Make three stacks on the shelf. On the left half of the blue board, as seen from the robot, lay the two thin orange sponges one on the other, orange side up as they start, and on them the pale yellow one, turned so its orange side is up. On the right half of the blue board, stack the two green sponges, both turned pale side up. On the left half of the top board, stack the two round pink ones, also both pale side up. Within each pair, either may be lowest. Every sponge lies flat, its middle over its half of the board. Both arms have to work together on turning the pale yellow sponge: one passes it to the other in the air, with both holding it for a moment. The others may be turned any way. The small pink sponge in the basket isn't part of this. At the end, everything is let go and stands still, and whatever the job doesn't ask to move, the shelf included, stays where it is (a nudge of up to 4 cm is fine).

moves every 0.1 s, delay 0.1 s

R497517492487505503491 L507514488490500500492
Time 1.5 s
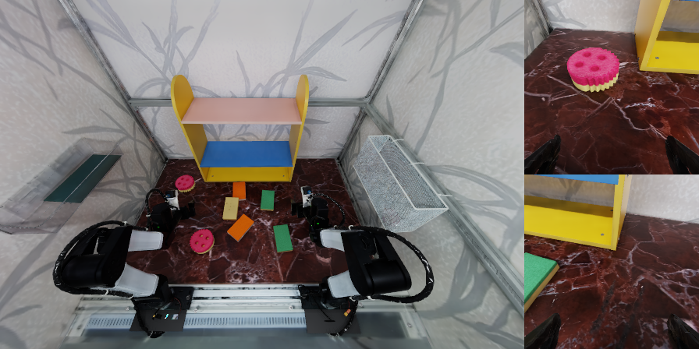C550 R547681363486543589598494518096 L401686362494543590600497508095

R495533483474510506491 L515527476480501499492
R479525478466513508500 L537517469480507500495
R464507476463515508500 L553501466483512501500
R453486476466517505500 L568490467489518501500
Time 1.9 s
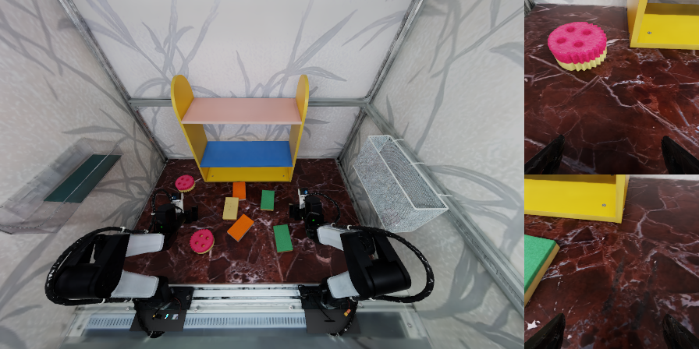C550 R541688360488562578599502513088 L409689356499555583600498502088

R453478472466520501500 L572490468492521502500
R450489479467521495500 L571498465493523502500
R448503488468520490500 L570501463493524503500
R456518495475516488500 L567498458495524503500
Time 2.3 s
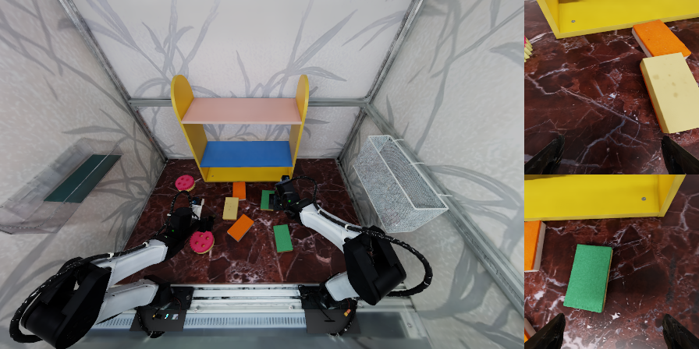C550 R517676360490578562599511502088 L435687344521561576596499473088

R467520495483511489500 L565495454496525502500
R491512492490508491500 L557490456499523501500
R503503495495506494500 L550488459500521500500
R510500497497505495500 L533488474501513499500
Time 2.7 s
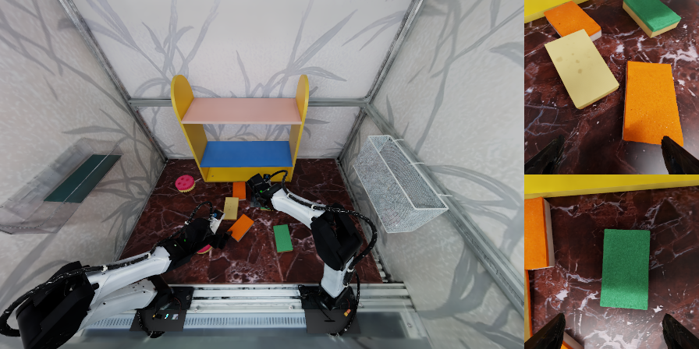C550 R502681360499588548600504495088 L457688327542566562583500444088

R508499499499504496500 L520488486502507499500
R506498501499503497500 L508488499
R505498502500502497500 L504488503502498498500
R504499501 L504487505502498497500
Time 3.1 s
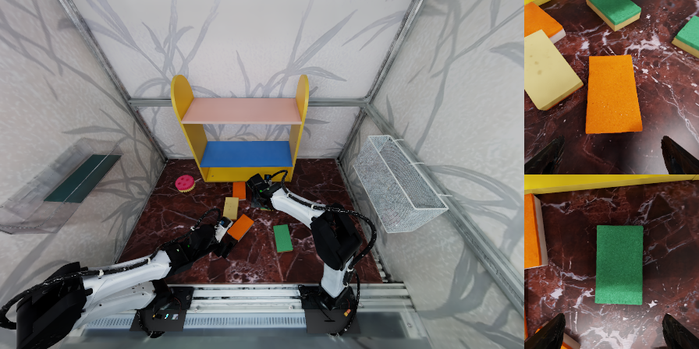C550 R503681359502588547600502492088 L462688321547567557576501435088

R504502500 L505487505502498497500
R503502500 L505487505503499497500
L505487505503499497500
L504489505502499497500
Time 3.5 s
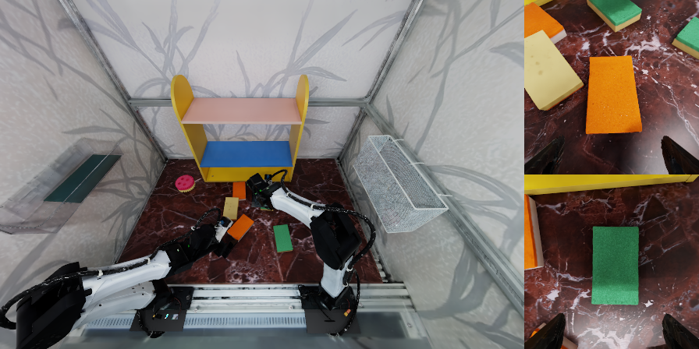C550 R504681359505589546600499491088 L463687321547567557577500436088

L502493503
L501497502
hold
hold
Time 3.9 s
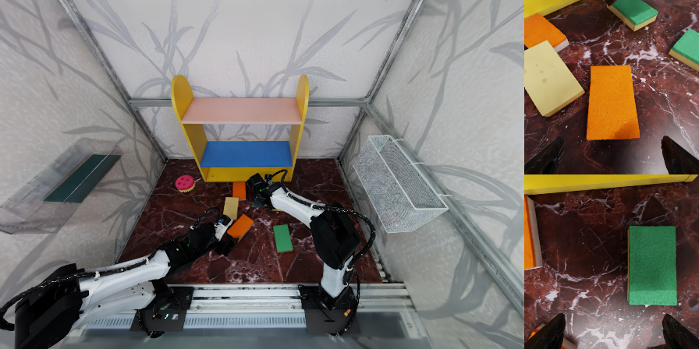C550 R505681359505589546600499491088 L464685322549565559577500436088

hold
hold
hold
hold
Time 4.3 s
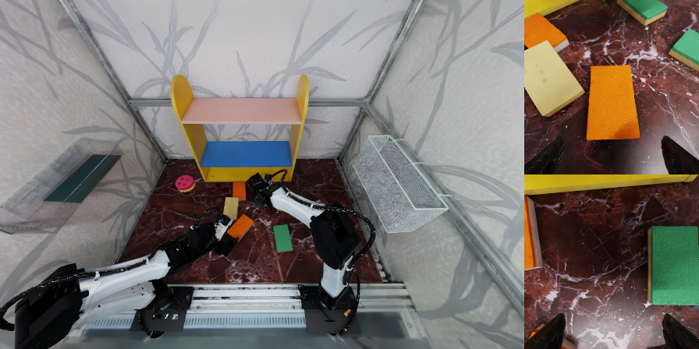C550 R505681359505589546600499491088 L464685322549565559577500436088

L507497506503500497500
L514494513506500494500
L520508521505500495500
L522522525503499497500
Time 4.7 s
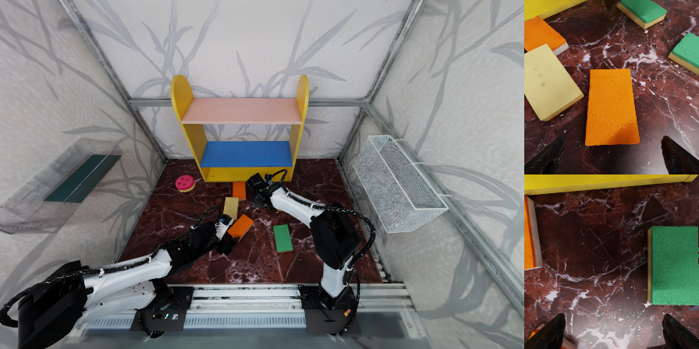C550 R505681359505589546600499491088 L465685323550563559577499436088

L519530524501499499500
L515528522501499500500
L511516518502499498500
L508509514502500498500
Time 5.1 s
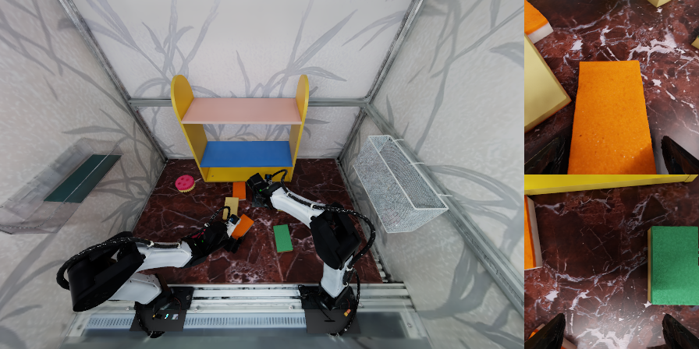C550 R505681359505589546600499491088 L470698328546568557578500437088

L504503508502500498500
L502502505
L501502502
L500503501
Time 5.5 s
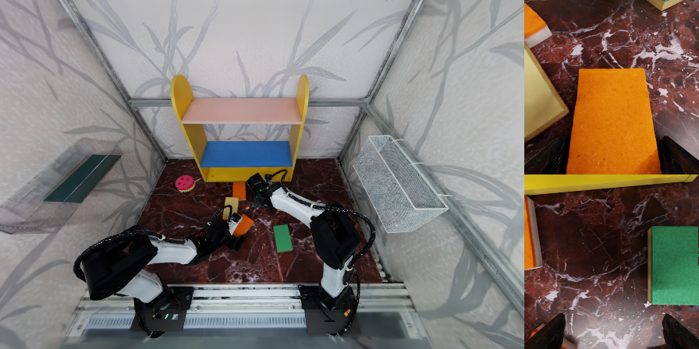C550 R505681359505589546600499491088 L471699331547566559578500438088

L500504501500501500460
L500504501500501500460
L500504500500501501470
L500503500500501501482
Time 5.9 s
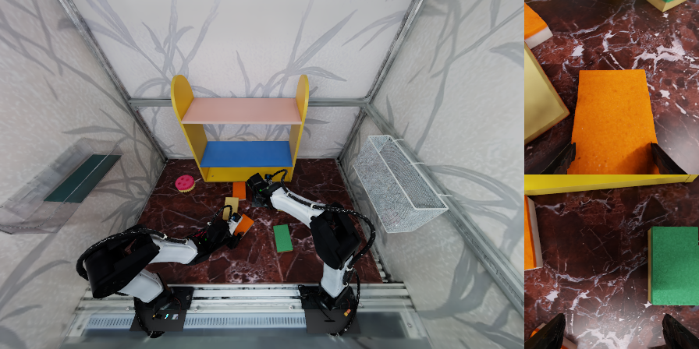C550 R505681359505588546600499491088 L471699331547566559579500438056

L499503499500501501482
L499502499500500501482
L499502499
L499502498
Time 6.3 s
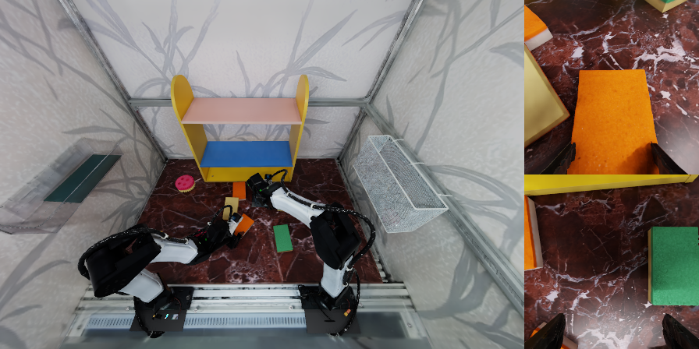C550 R505681360505588546600499491088 L471699332547565560578500438056

L499502498
L499502498
L499502498
L499502498
L499502498
L499502498
L499502498
R506499501500498501500 L493504493495500504490
R513498503501496501500 L487505488492500508490
R538498501501497500500 L486485496492495508490
R560498495 L487465506494491506490
R561498490500500499500 L489450531497481503490
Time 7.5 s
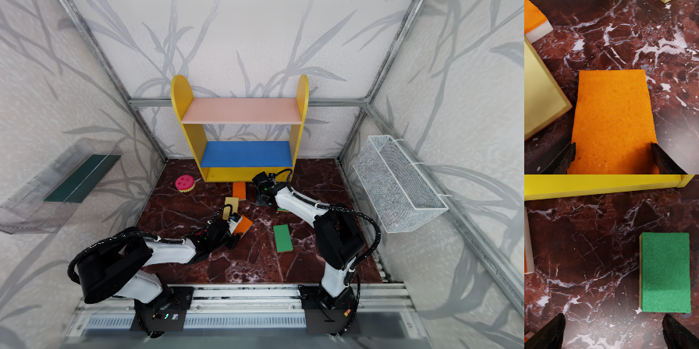C550 R512681361504588547600500491088 L470697330543570557579501438056

R549498489500501500500 L488444552500472501490
R522500492 L480451566499465502490
R505503492499496500500 L472459569498462504490
R499504493499496500500 L463465567497460505490
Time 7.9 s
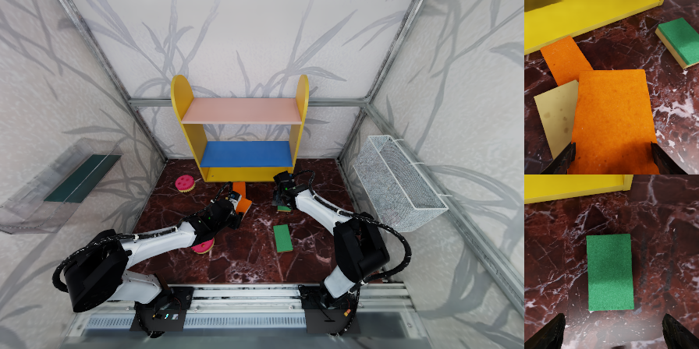C550 R528680360507588547599500486088 L470678348530568567591500459056

R499504493 L457463563499459505490
R499504493 L457459561501462504490
R499503493 L458456560502465503490
R500502494 L468465565502475502490
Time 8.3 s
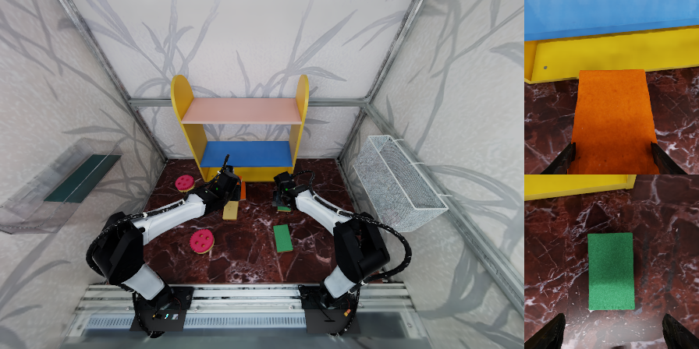C550 R528680359506588547599500488088 L463665371503568574600502495056

R499500497 L478474569501483502490
R499499498 L483488571500490502490
L487496571500493502490
L488500552500495502490
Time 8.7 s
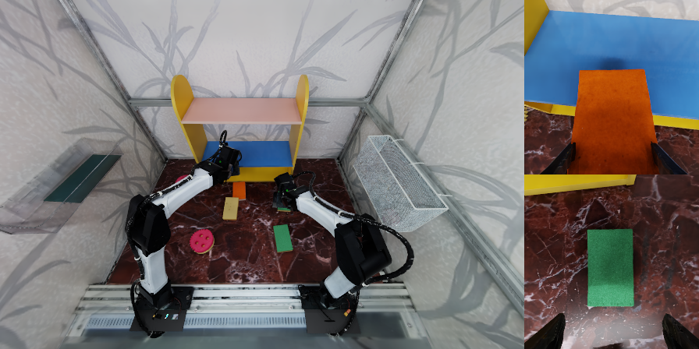C550 R528680358505588546599500489088 L458656397490565576599500513056

L490500534501498501490
L494499513
L498494505
L499492504
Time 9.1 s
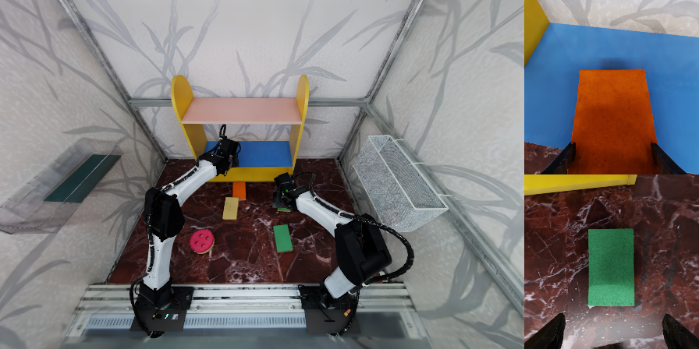C550 R528680358505588546599500489088 L455658408487565575599501517056

L499494504
L499494503
L499495503
L498496503
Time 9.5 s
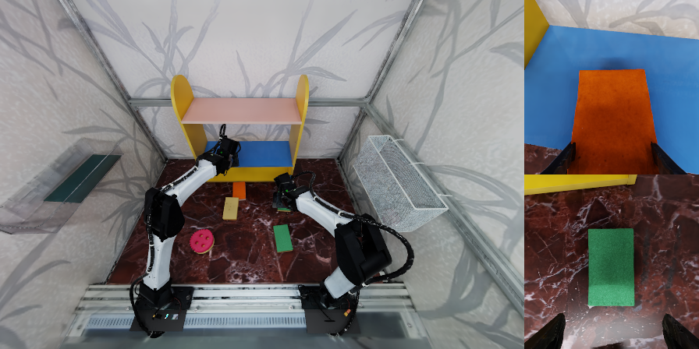C550 R528680358505588546599500489088 L456657408487564575599501516056

L498499502
L498500502
hold
hold
